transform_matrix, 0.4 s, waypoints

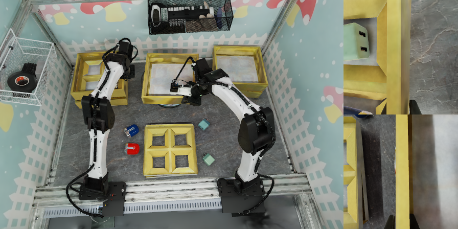R 368 -64 161, 10 52 -85, 99 -8 7, 9. L 559 234 112, 41 19 -89, 7 -98 -18, 14. Camera -121 2 979, 45 -1 -89, -2 -100 0
right matrix: 0.027 0.995 0.100 0.368 0.852 -0.075 0.517 -0.064 0.522 0.072 -0.850 0.161; gripper: 0.009
left matrix: 0.910 0.071 0.409 0.559 -0.009 -0.981 0.191 0.234 0.415 -0.178 -0.892 0.112; gripper: 0.014

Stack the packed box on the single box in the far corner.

right matrix: 0.038 0.997 0.061 0.360 0.836 -0.065 0.545 -0.057 0.548 0.030 -0.836 0.153; gripper: 0.008
left matrix: 0.913 0.083 0.398 0.555 -0.007 -0.976 0.219 0.239 0.407 -0.203 -0.891 0.112; gripper: 0.013
